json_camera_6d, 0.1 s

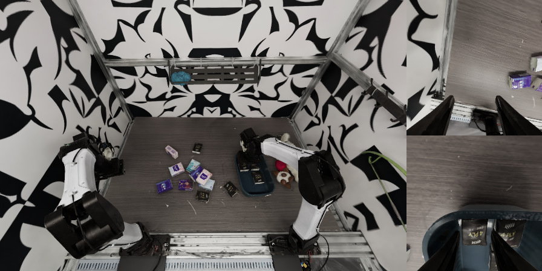R 224 144 855, -6 47 88, 99 -5 9, 49. L -388 170 685, -2 51 86, 97 -21 15, 67. Camera 801, 0 -63 -78
{"right": {"position": [0.224, 0.144, 0.855], "rotation": [-0.088, -0.879, 0.468, 0.994, -0.050, 0.092], "gripper": 0.049}, "left": {"position": [-0.388, 0.170, 0.685], "rotation": [-0.254, -0.833, 0.491, 0.967, -0.208, 0.147], "gripper": 0.067}}

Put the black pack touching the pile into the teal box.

{"right": {"position": [0.211, 0.100, 0.801], "rotation": [-0.251, -0.891, 0.379, 0.957, -0.170, 0.233], "gripper": 0.050}, "left": {"position": [-0.388, 0.170, 0.685], "rotation": [-0.253, -0.834, 0.490, 0.967, -0.207, 0.147], "gripper": 0.068}}
